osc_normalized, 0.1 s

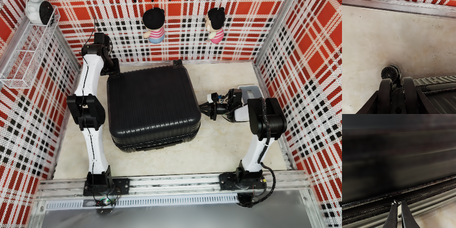R 342 -134 105, 15 98 -11, 99 -15 0, 8. L 531 291 185, 42 1 -91, 10 -99 3, 45. Camera -166 17 930, 50 -1 -86, -4 -100 -1

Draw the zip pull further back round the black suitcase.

[0.034, 0.009, -0.006, 0.003, 0.011, 0.011, 1.00, 0.000, 0.000, 0.000, 0.000, 0.000, 0.000, 0.98]
